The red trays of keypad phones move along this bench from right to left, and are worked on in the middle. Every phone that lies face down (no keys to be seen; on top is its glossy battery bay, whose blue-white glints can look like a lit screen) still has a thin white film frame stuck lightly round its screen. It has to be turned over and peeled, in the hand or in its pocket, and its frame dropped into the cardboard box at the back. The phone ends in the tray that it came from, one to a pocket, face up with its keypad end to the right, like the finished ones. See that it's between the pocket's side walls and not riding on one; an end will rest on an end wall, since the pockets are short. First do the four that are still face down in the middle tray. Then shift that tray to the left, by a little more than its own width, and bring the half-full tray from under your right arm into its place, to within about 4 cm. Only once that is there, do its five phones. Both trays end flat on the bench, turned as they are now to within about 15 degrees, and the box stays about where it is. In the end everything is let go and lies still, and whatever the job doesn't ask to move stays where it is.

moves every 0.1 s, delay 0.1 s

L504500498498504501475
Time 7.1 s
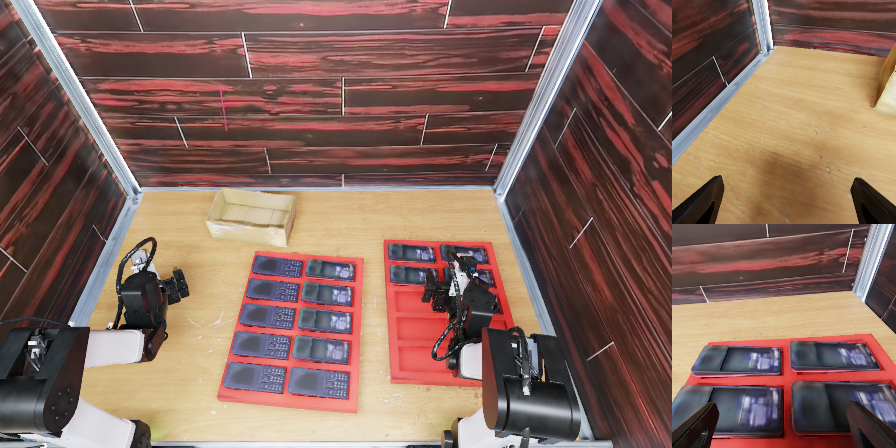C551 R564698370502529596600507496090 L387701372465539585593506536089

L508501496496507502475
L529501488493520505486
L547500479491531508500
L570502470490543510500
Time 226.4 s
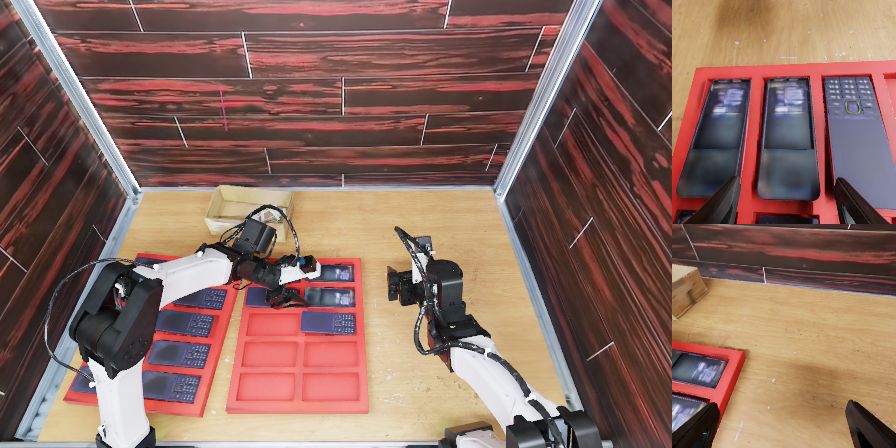C551 R539684365484544588598501518088 L482706362573568503500505400065

R503496496 L502501502
R501495498
R500493499
R500492499
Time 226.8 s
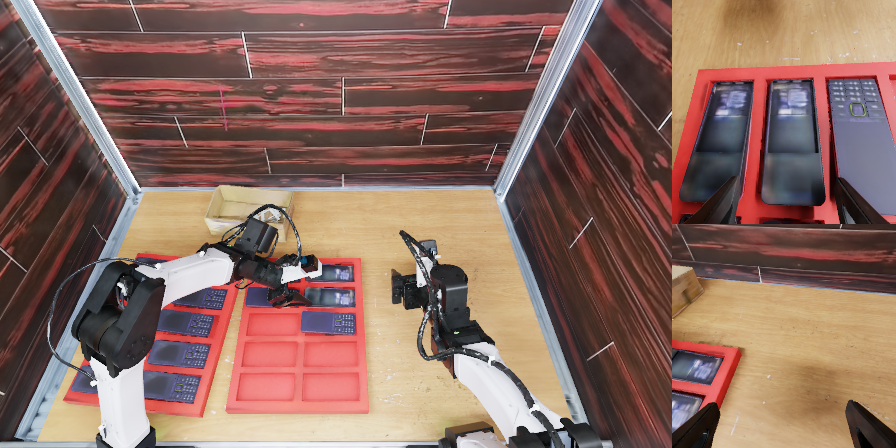C551 R541684364485544588599501517088 L482706363573568504500505400065

R499492500
R499492500
R500494501
R500496501
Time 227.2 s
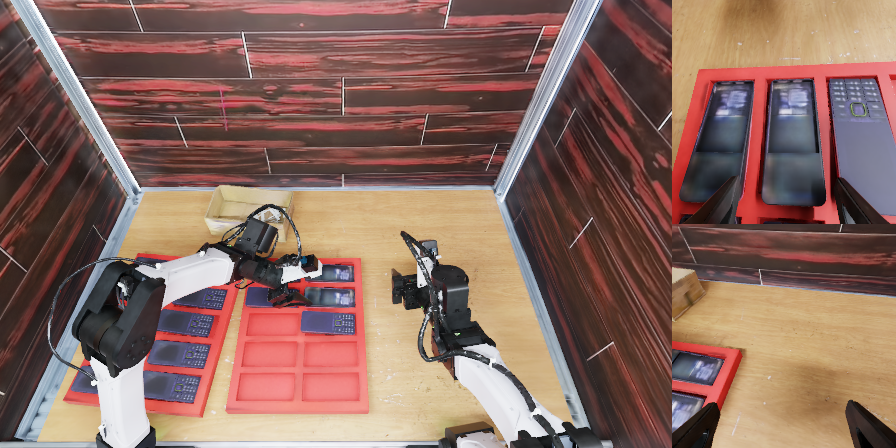C551 R541683363484543589599501517088 L482706363573568504500505400065

R500497501
R500498501
hold
hold
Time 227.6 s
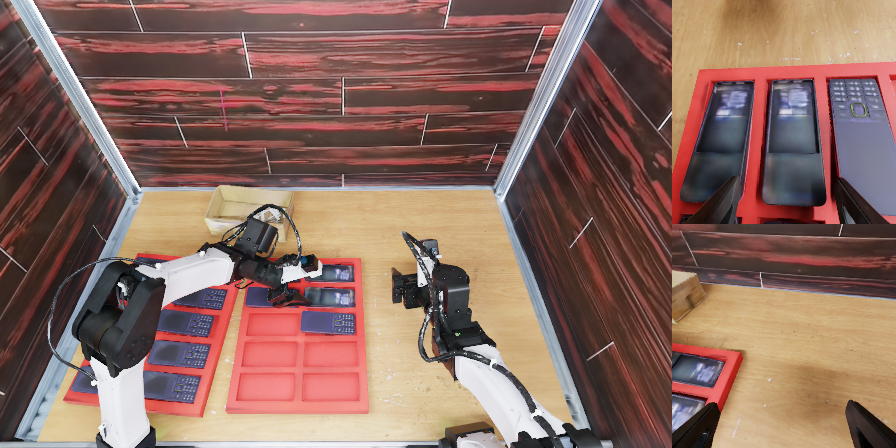C551 R541683363484542589599501517088 L482706363573568504500505400065

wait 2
L501500498
L503501498499500500500
L503505498498500500500
L502508498497500501500
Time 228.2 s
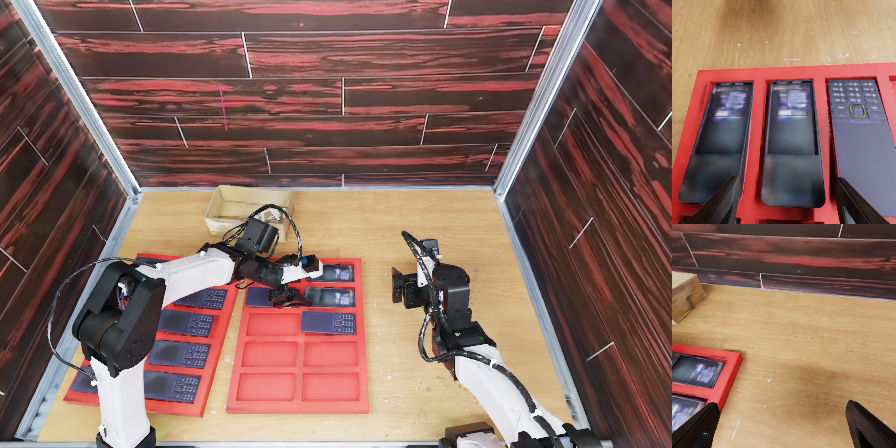C551 R541683364484542589599501517088 L483706363573568504500505400065

L501515499496500501500
L500519499495500502500
L500518498495500502500
L500515498496500502500
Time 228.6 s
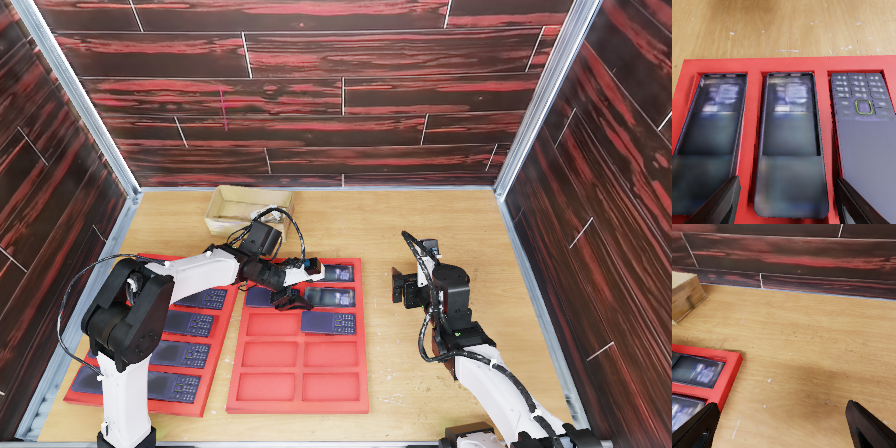C551 R541683364484542589599501517088 L483711363572570501500501400065

L500508498
L500504498
L500504498
L500504498
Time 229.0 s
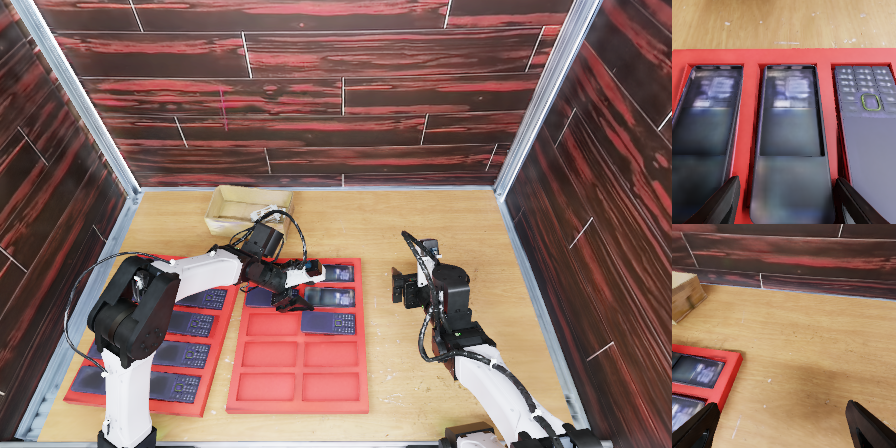C551 R541683364484542589599501517088 L483713363571570500500500400065

L499504498
L499504497
L499504498499500500460
L499504498499500500460
L499504497498500501460
L499504497498500501460
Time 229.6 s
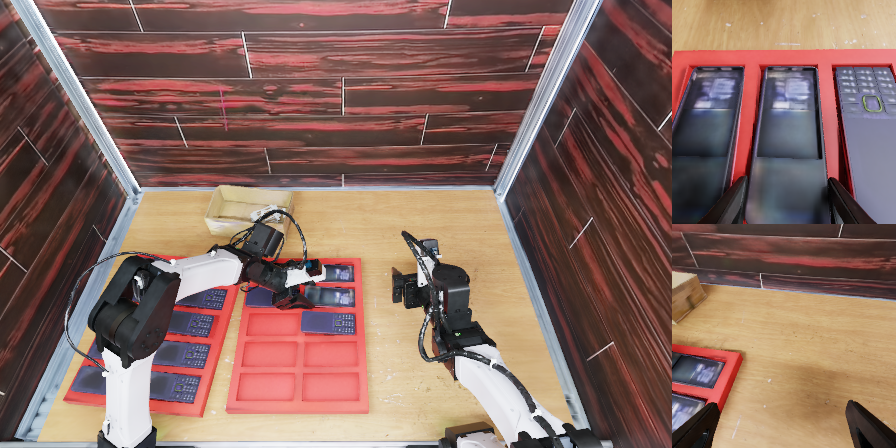C551 R541683364484542589599501517088 L484713363571570500500500400054

L499504497498500501460
L499503497
L499503497
L499499497499500500490
L499495497500500500490
L499474498504499497490
L499453498507498494490
L497427494505489486490
L496402492503481478490
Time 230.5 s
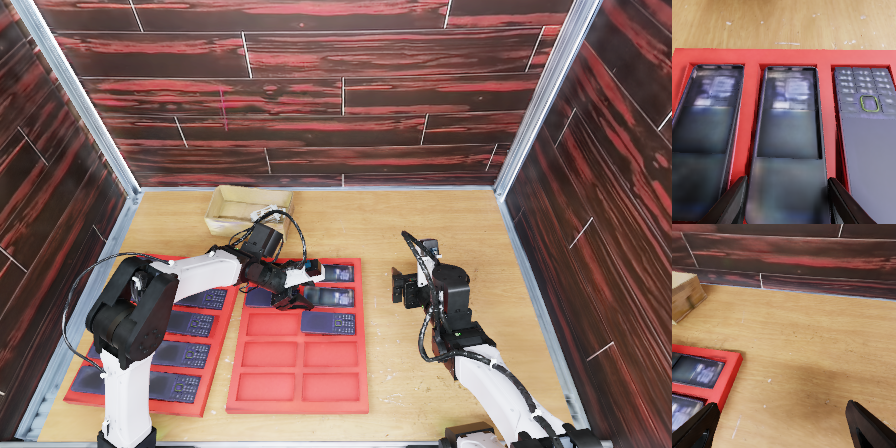C551 R541683364484542589599501517088 L483711362571570501503499400054

L495400487493473469490
R500500500500500499500 L495407487485468462490
R500500500503496491500 L493434483472468461490
R500500500507493483500 L490452483463469460490
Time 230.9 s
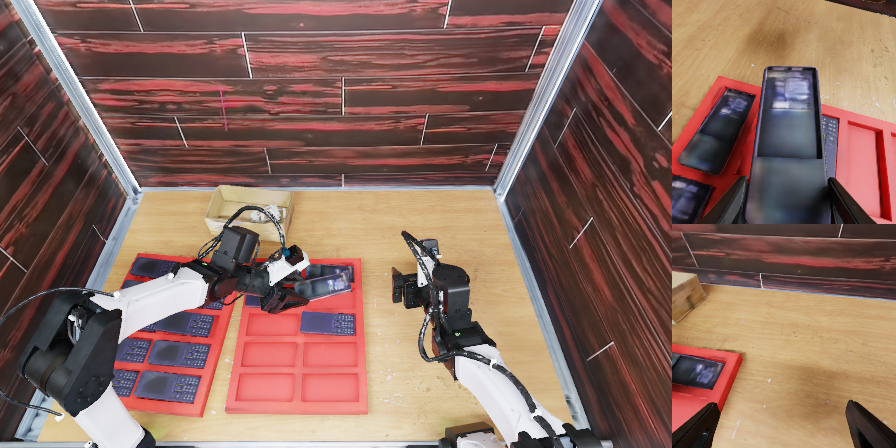C551 R541683364484542589598500517088 L480692354582556514528483405054

R493499496514485469500 L489457486459473460490
R486498492520479458500 L490455485459476459490
R464493482528470450500 L493450490459480460490
R445486475534463446500 L495448494459483460490
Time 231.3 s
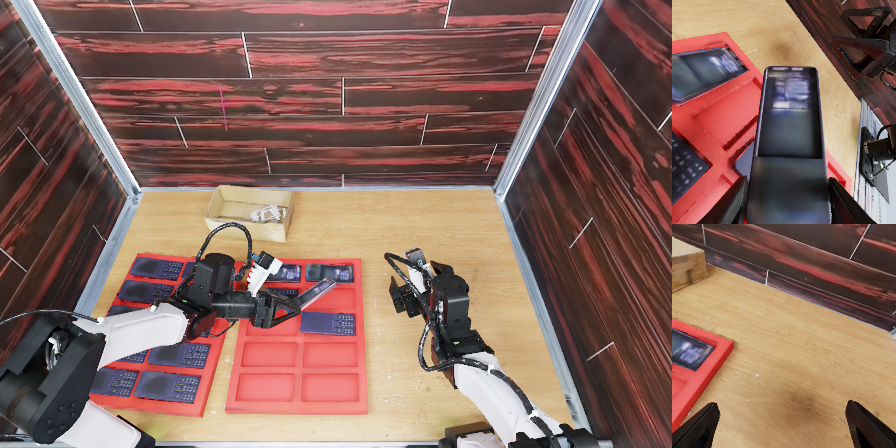C551 R539685361482537591591470530088 L475693345590540518543431441054

R429482467540459445500 L498449501458487462490
R424479463544458446500 L499453503457490463490
R422480461544460453500 L500458504461494467490
R423480460542463460500 L499464503464497471490
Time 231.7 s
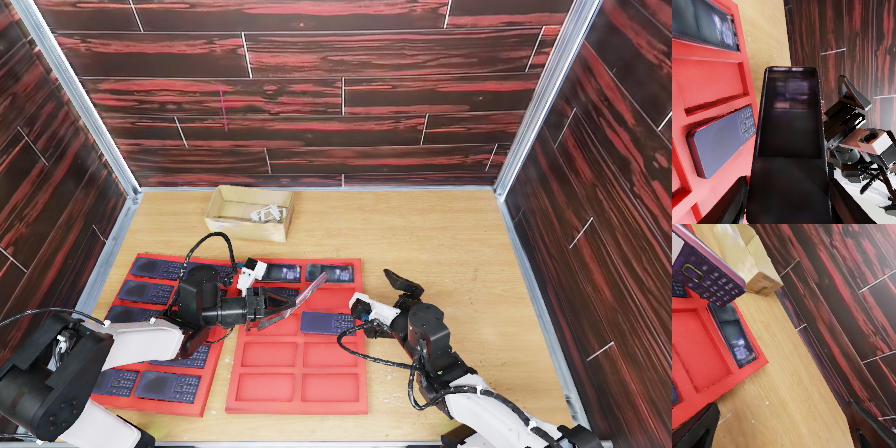C551 R516683350454522586542420544088 L474690344596522519523403493054

R432485467532471473500 L498463503478499478490
R441489474523477483500 L498464503490500483490
R454491495515487492500 L497466501501500488490
R460489513510494498500 L496471501506500492490
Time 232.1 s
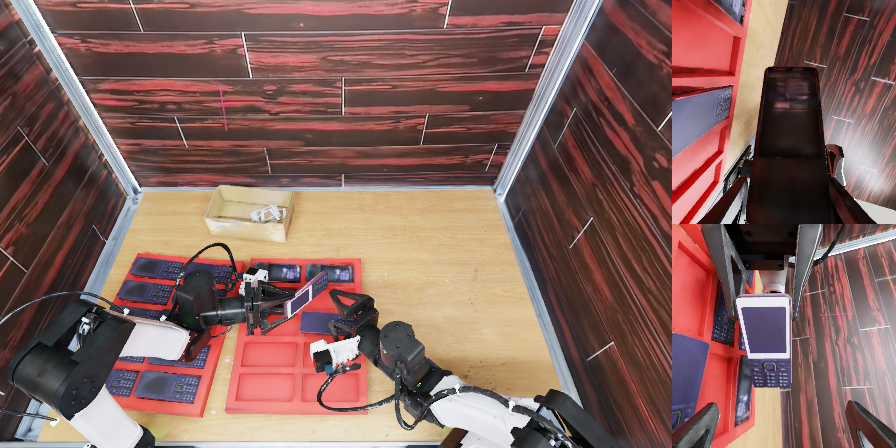C551 R494682339431517570503404527088 L475687344598512517507404527054

R464490525507498501500 L496476501508500494490
R465490528505499502500 L495478501509500495490
R472490523504500503500 L495478502510499495490
R479491516503500503500 L496480501510499496490
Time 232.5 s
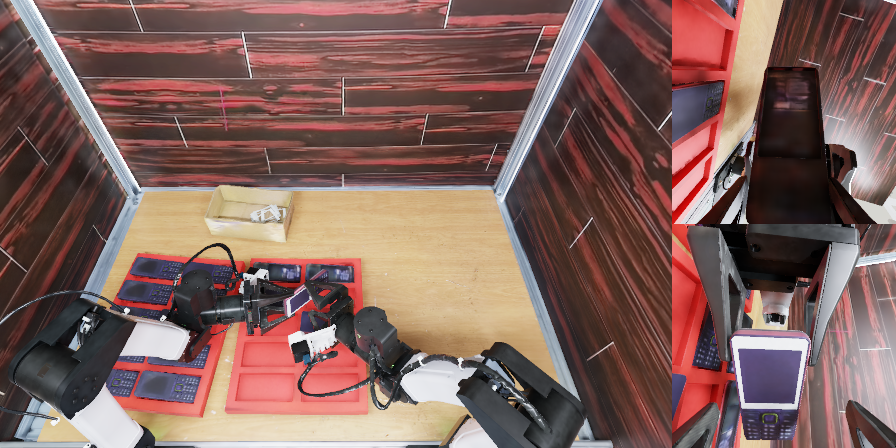C551 R483683346429516568499403522088 L475685344598509517504404529054

R488493507502500502500 L498483500508500497490
R493495503 L499486500507500498490
R495496501 L499491500504500499490
R495497500 L500496501
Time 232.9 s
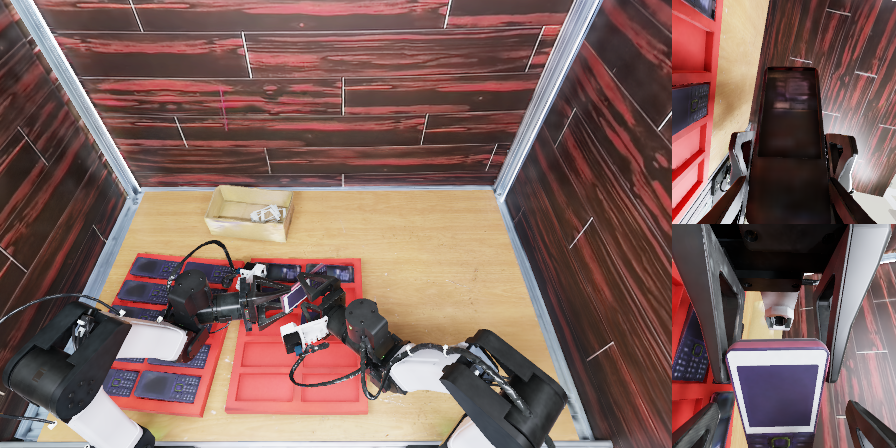C551 R480682349429514569500402521088 L474681344598505517501403523054

R495497501
R495497500
R496498501
hold
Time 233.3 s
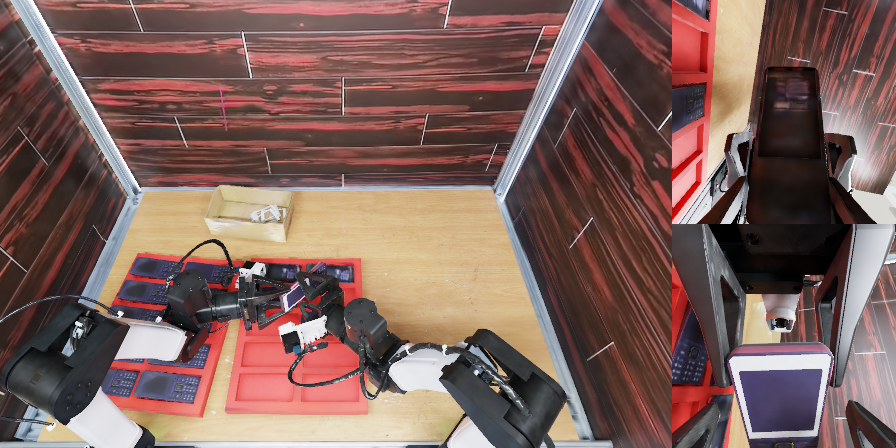C551 R479681349428514568501402520088 L474680344598504517500402521054

hold
hold
hold
hold
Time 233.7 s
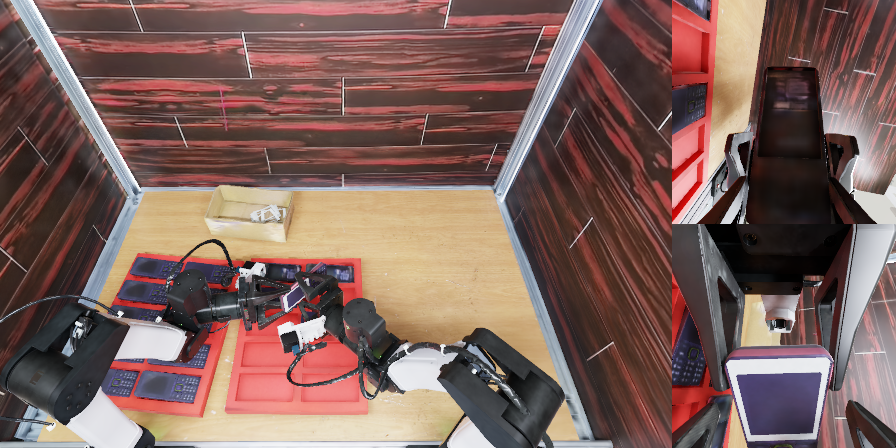C551 R479681349429514569501402520088 L474681344598505517501402521054

hold
hold
hold
hold
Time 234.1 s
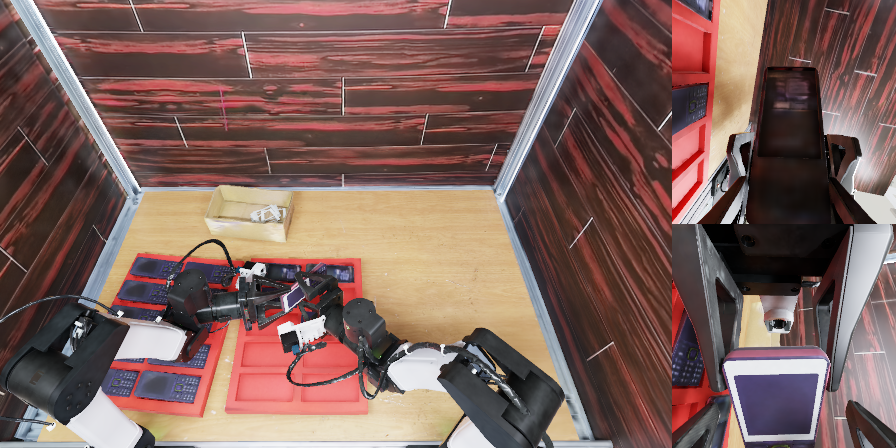C551 R479681349429513569501402520088 L474681344598505517501402522054

hold
R500500500500500501460
R500500500500500501460
R500501499500500500460
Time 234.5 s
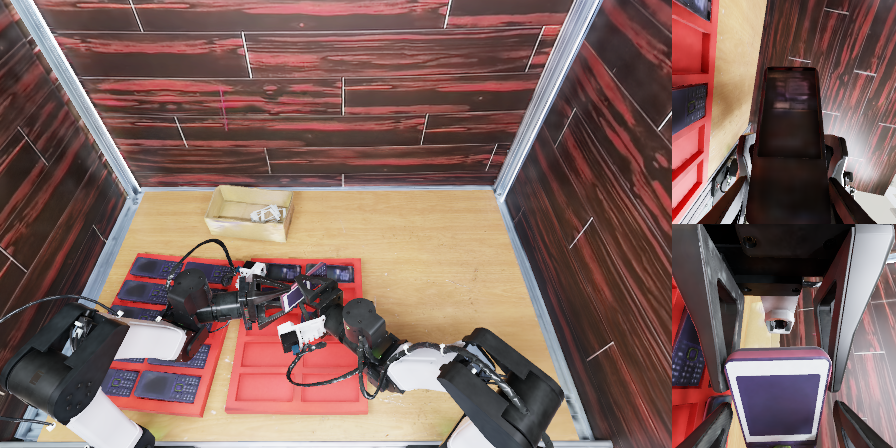C551 R479681349429513569501402520062 L474681344598505517501402521054

R500499499500500501460
R501499499500500501460
R501499499500500501460
hold
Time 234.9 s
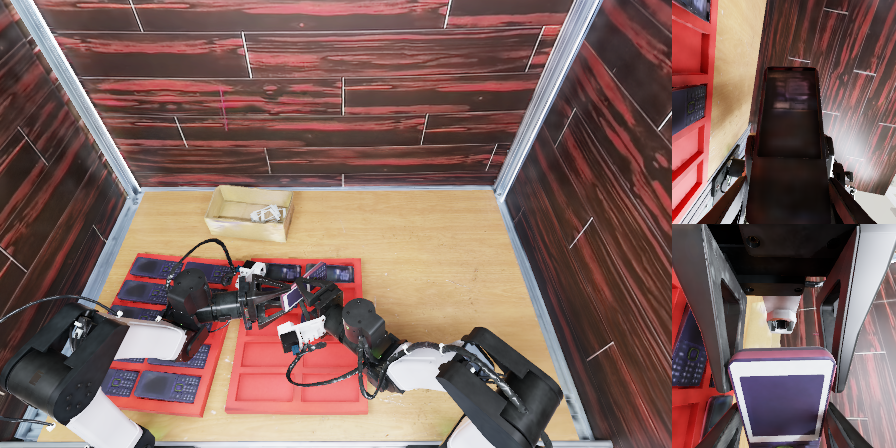C551 R479681349429513569501402520053 L474680344598505517501402521054

hold
L500501499500500500523
L500501499500500500523
L500501499500500500521
hold
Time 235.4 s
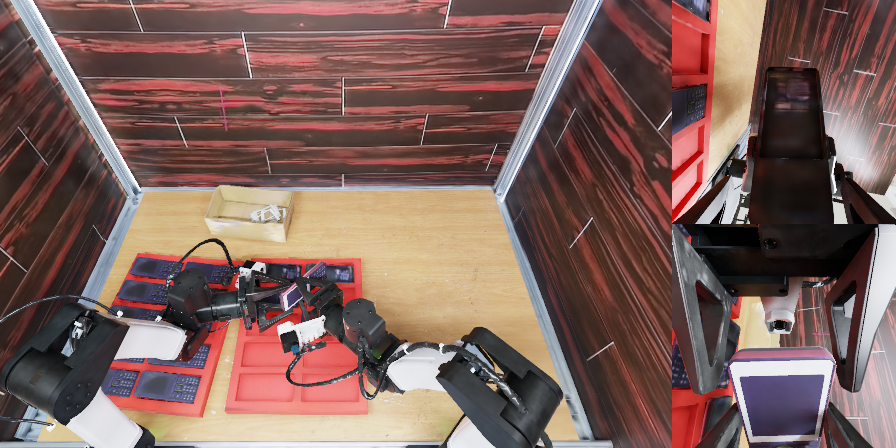C551 R479681349429513569502402520053 L474680344598505517501402521075

hold
hold
L499501499
L498501499500502500500
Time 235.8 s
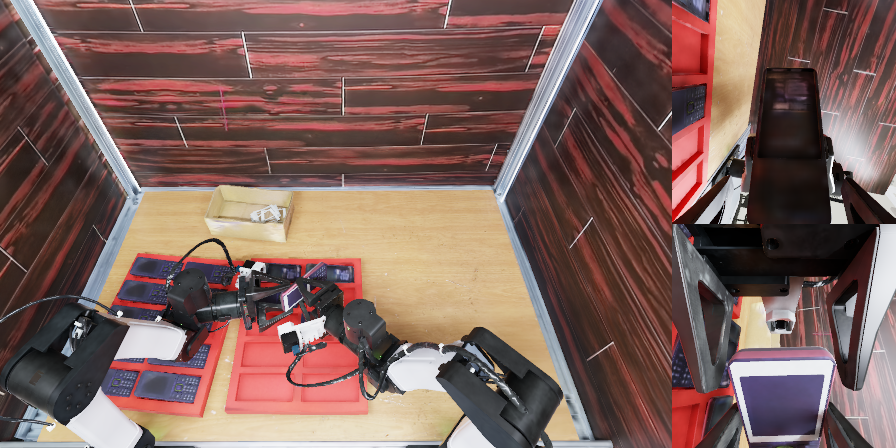C551 R479681349429513569502402520053 L474680344598504517501402521075

L484501497
L471500494499503500500
L462502493500501501500
R500500500499500499490 L464505488501499502500
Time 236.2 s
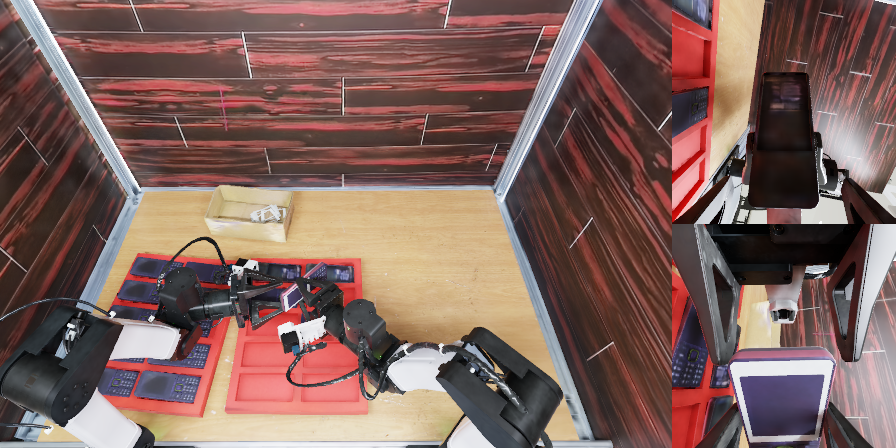C551 R479681349429513569502402520053 L468679345598504519500402520075

R500501500494500497490 L474512489509498506500
R500501501489500496490 L481518492517497511500
R501500504479502493490 L484521497529497518500
R502500508471504491490 L483525500537496524500
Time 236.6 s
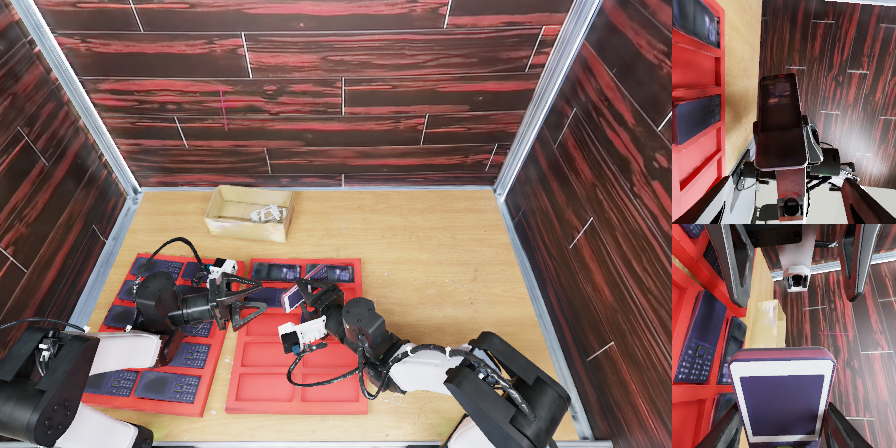C551 R479681349429518568499403525053 L460679344597505524504400505075

R507507511462507488490 L482528502542497529500
R515519513455510484490 L481532503544498533500
R521530513449514480490 L480534504544501536500
R524536510445516477490 L480531505544504538500
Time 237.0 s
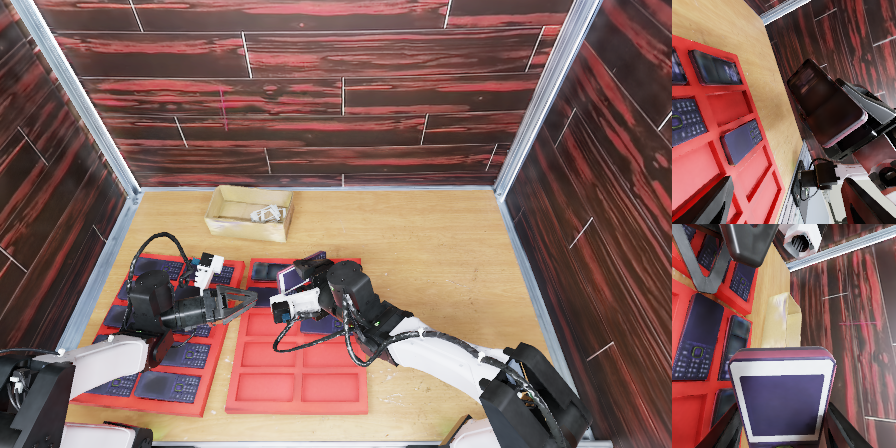C551 R478673355435539565497413550053 L454683345593517532529411463075

R526545506442518475490 L482526505545510540489
R530550501439519473490 L485524502544514541489
R533561495441519473490 L489521499543521542493
R533568489444519473490 L491520496541525542500
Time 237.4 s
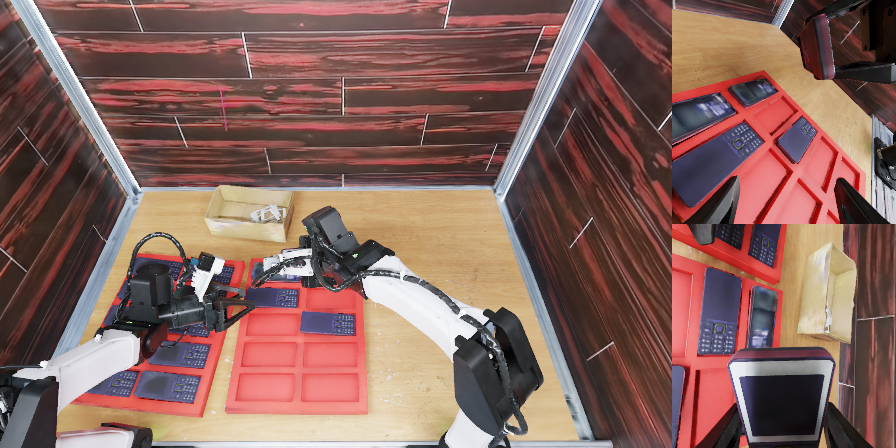C551 R480677366456576548496445583053 L450686347587532538549453427065

R531576480452514476490 L494517494539531541500
R527575476460510479490 L495517491537535541500
R522561475471506484490 L497519488529534536500
R515545480479504489490 L498522486521532531500
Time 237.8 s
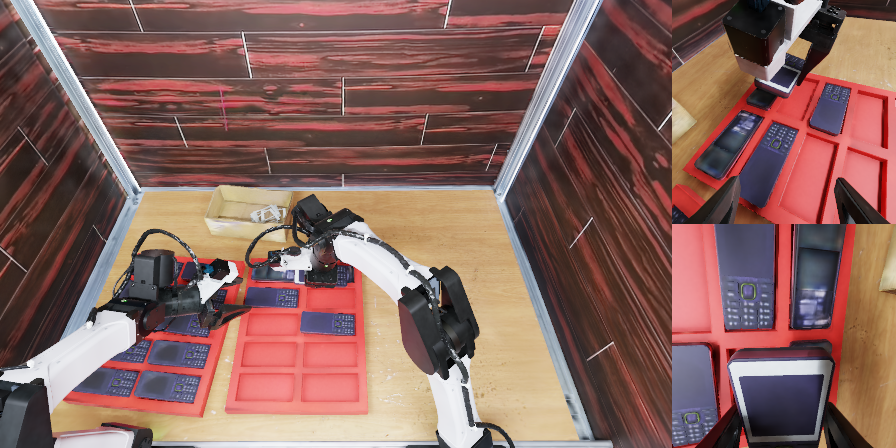C551 R486698366480596517500482598053 L449686350580548535535510407065

R510525486486502494490 L497522485510523521500
R507513490490502496490 L498519486503515514500
R506507492492502497490 L498515487498509508500
R506506492492502498490 L500511490496505504500
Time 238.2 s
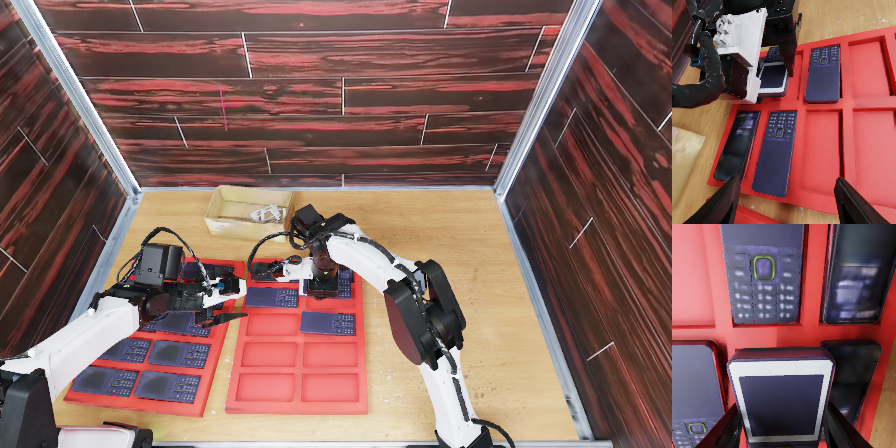C551 R487705364485598510500490600053 L448689348575559529511532406065

R507508491492501498490 L501509492495503502500
R507508490492501497490 L501508493494502501500
R507507491493501497490 L502506494495501501500
R505505493494501498490 L501503496496501500500
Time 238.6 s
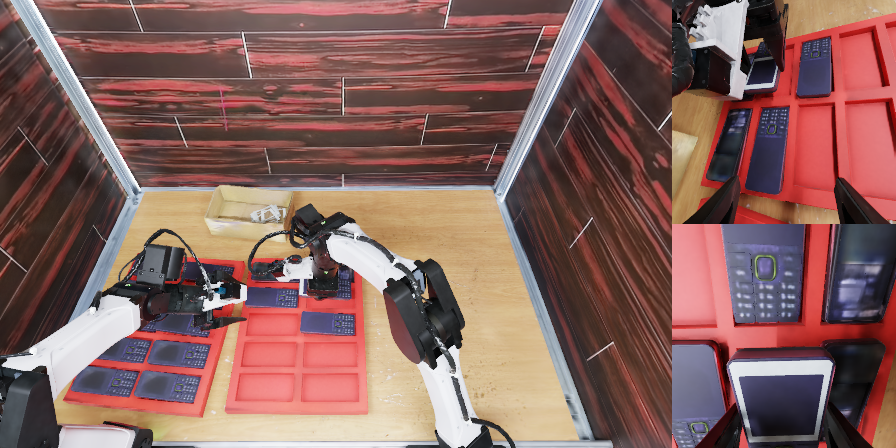C551 R488706364486599507501493600053 L448691347574562525507531405065

R503502495496501499490 L501501498
R502500498
hold
hold
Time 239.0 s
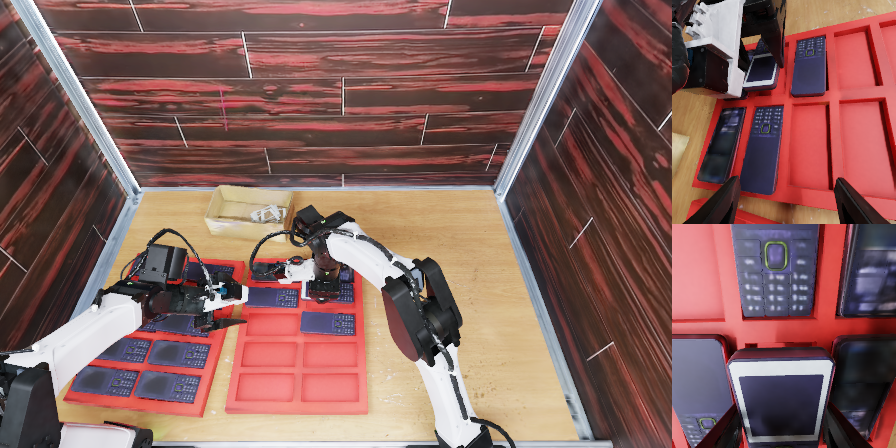C551 R489707362487599503502498600053 L448691346574563523506528404065

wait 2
R498500502
R498500503
R498503502
R499506501
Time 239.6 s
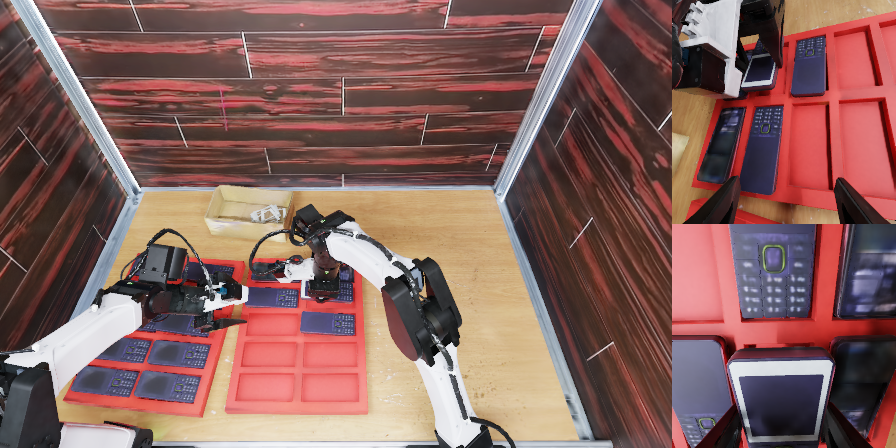C551 R489706363487599503502497600053 L448691346574563523506528404065

R500511500498500498490
R500516500498500498490
R500518500497499498490
R500516500498499498490
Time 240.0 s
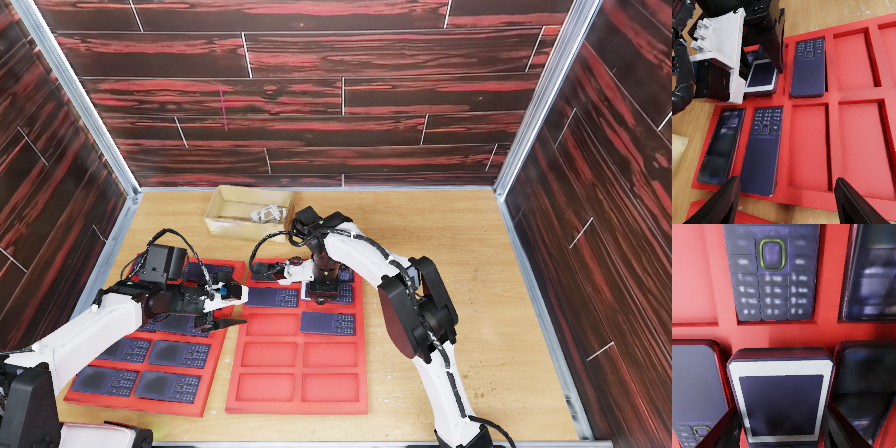C551 R489709363488599501502499600053 L448691346575562523506528404065

R499511500
R499507501500499499490
R498503501
R498503501
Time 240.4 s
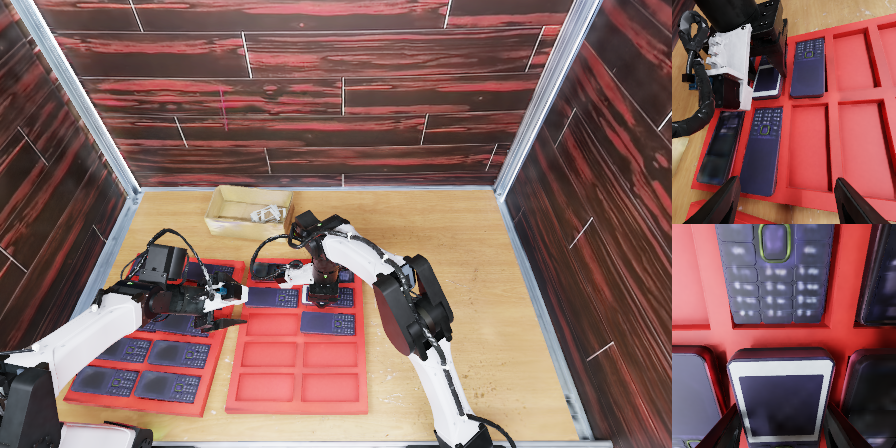C551 R489713362490599498502502600053 L448691346575562523506528404065

R498502502
R498502502
R498502502
R499501501
hold
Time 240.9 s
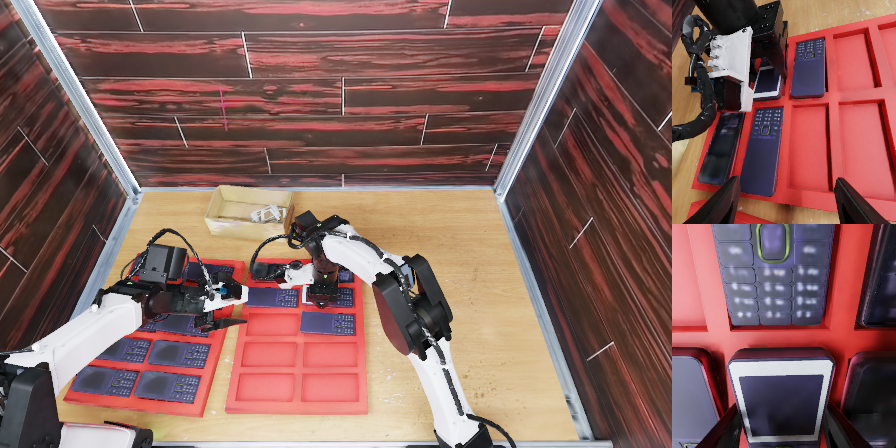C551 R489713362490599498502502600053 L448691346575562523506528404065

hold
hold
hold
hold
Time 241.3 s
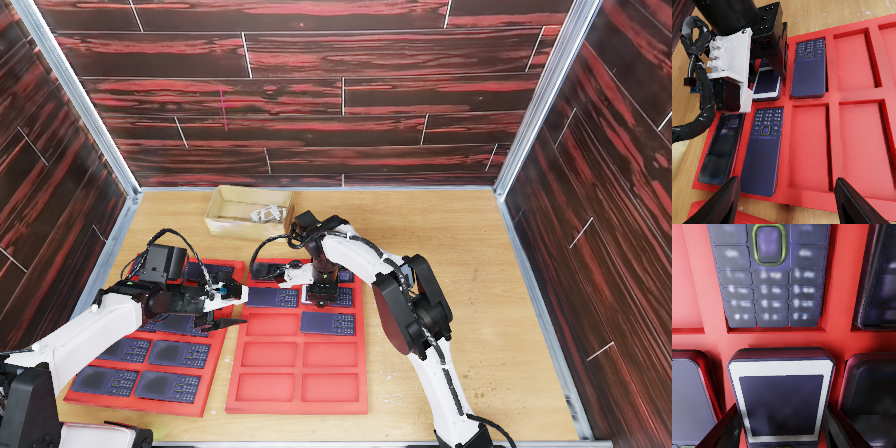C551 R489713363490599499502501600053 L448691346575562523506528404065

R501500500500500500514
R501500499500500500510
R501500499500500500509
hold
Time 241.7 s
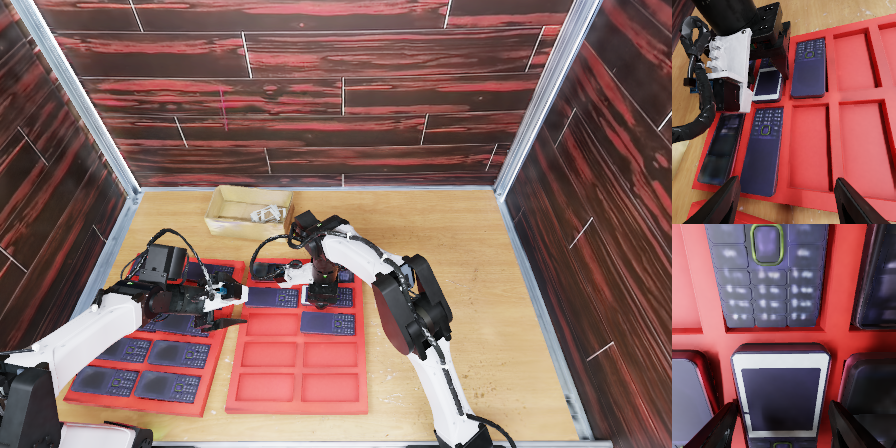C551 R489713363490599499502501600064 L448691346575562523506528404065

hold
hold
R501494499501500501500
R500487499
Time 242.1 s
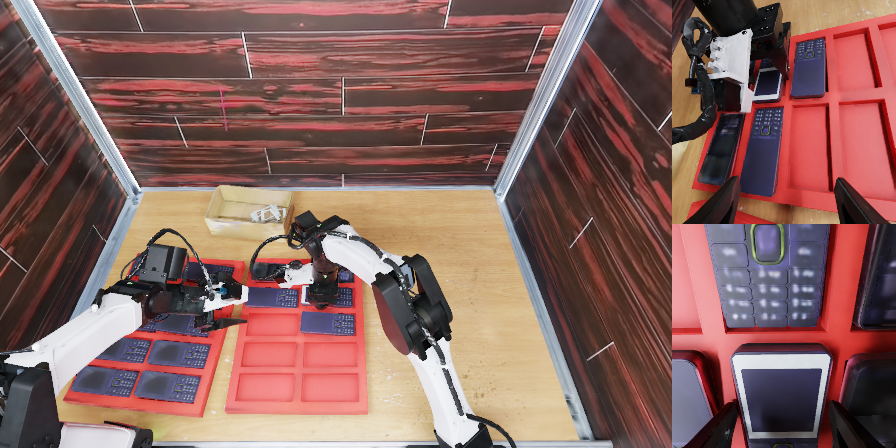C551 R489713363490599499502501600064 L448691346575562523506528404065

R499477500504500503500
R499466501506500505500
R499467501506500504500
R500474500505500504500
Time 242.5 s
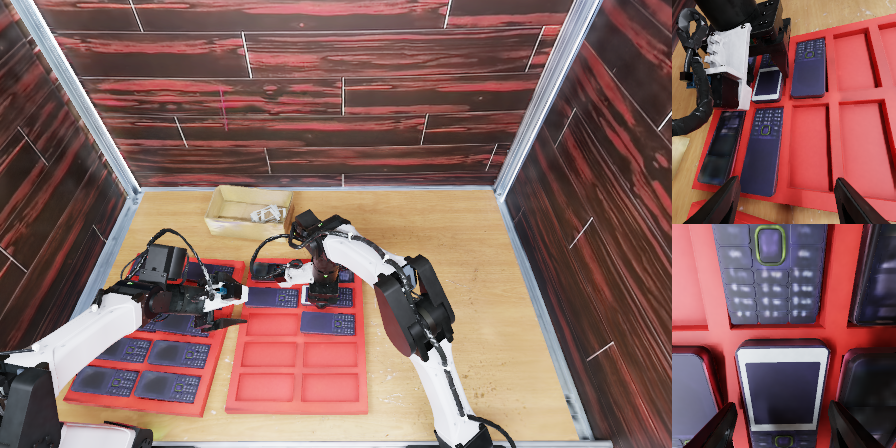C551 R489710363488599501502499600064 L448691346575562523506528404065

R504485499501508502500
R508492499498517501500
R511493499496537502500
R515492500493554503500
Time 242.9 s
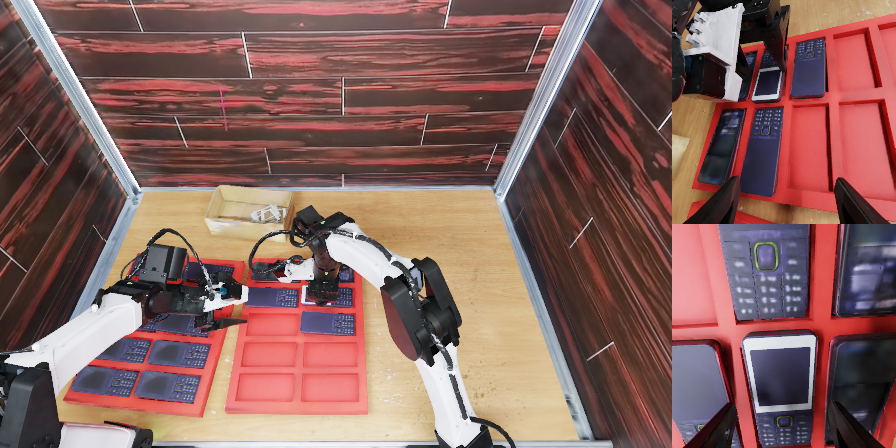C551 R489708362487599503510498600064 L448691346575562523506528404065

R514490501492569504500
R509487504493577506500
R504487503493580506500
R501488502492582506500
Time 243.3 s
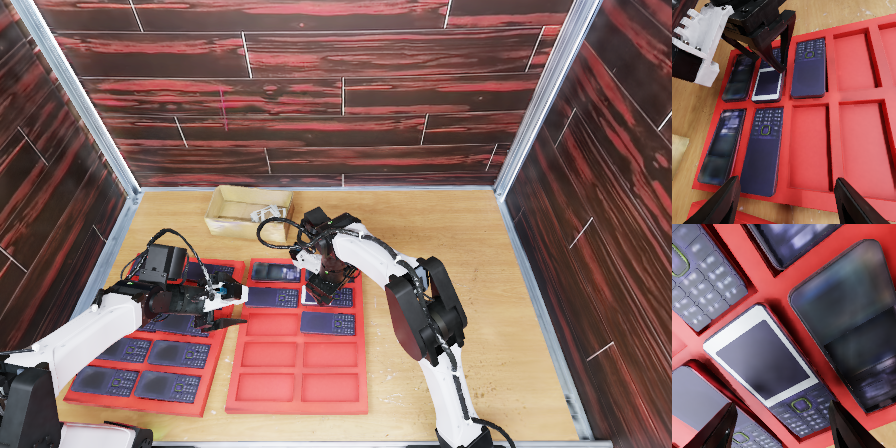C551 R493708361489599501565506576064 L448691346575562523506528404065

R499493504493572505500
R499498504493563504500
R500501504495544503466
R500503503497529502466
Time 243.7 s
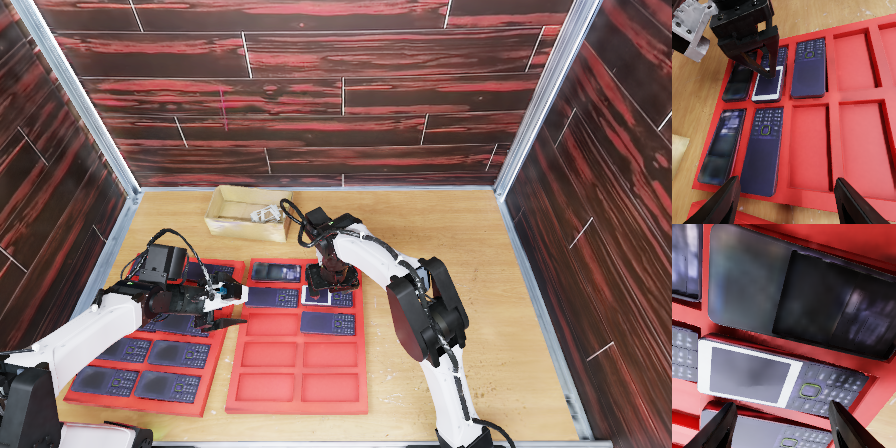C551 R493708361488599502597511520055 L448691346575562523506528404065

R500503503498517501483
R500502503499510501500
R500501503500506501500
R500501503500504501500
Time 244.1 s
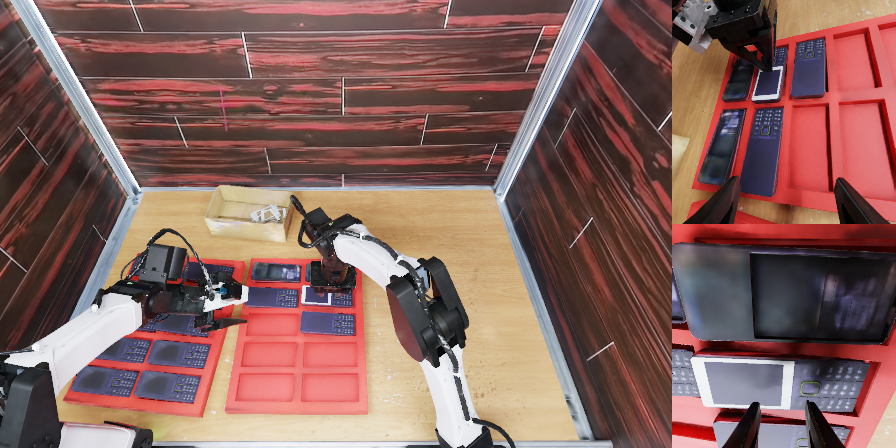C551 R493709361488599502599512503030 L448691346575562523506528404065

R500501503500503501500
R500501502
R500501502
hold
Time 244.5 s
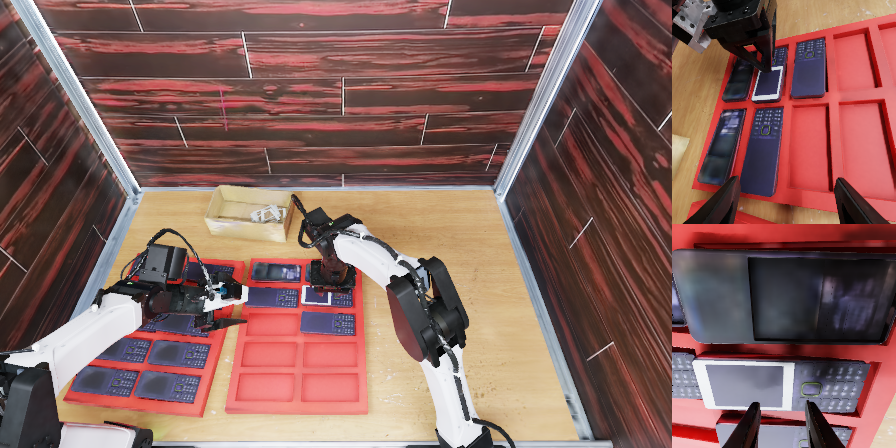C551 R493709362488599502599512501030 L448691346575562523506528404065

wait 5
R501501500
R501504500499500499500
R501507500
R501512500497500498500
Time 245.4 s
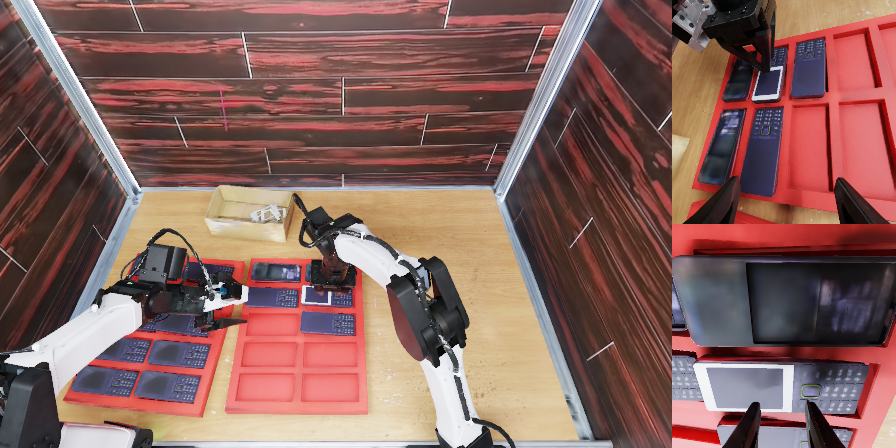C551 R493709362487599502599513500030 L448691346575562523506528404065

R501516500496500497500
R501514500497500497500
R500508501
R500505501
